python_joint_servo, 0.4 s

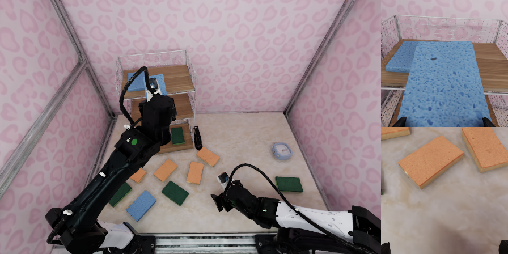R joints 62 62 24 -5 22 17, 195 -76 95, 64 42 -64, 56 -83 2, 92. L joints -39 79 97 -32 -49 -13, 366 170 467, 97 18 -18, 19 -98 4, 61. Camera -113 57 894, 64 0 -77, -1 -100 -1
right.servo_j([1.081, 1.077, 0.420, -0.093, 0.380, 0.299])
right.gripper.move(0.092)
left.servo_j([-0.685, 1.382, 1.692, -0.556, -0.848, -0.228])
left.gripper.move(0.061)

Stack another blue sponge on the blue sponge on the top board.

right.servo_j([1.152, 1.197, 0.438, 0.099, 0.388, 0.282])
right.gripper.move(0.093)
left.servo_j([-0.477, 1.494, 1.908, -0.740, -0.617, -0.193])
left.gripper.move(0.020)
